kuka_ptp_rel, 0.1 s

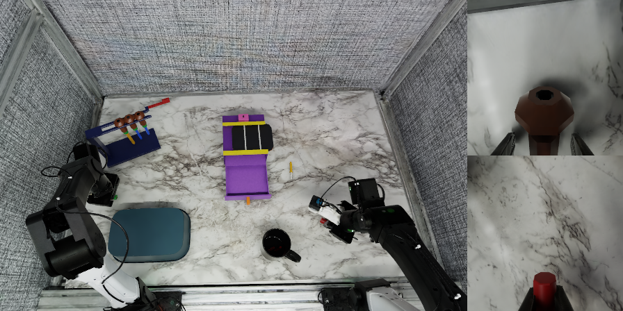R joints 6 69 41 -50 -16 -53, 211 -238 66, 17 28 -94, 86 -50 0, 15. L joints 23 112 74 -48 -6 -60, 328 460 15, 1 13 -99, 99 -12 -1, 47. Camera 32 49 914, 44 -1 -90, -2 -100 0

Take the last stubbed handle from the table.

R: GRIP(0.0)
L: PTP_REL {A1 0.04, A2 0.07, A3 0.02, A4 -0.02, A5 0.22, A6 0.05}
L: GRIP(48.1)
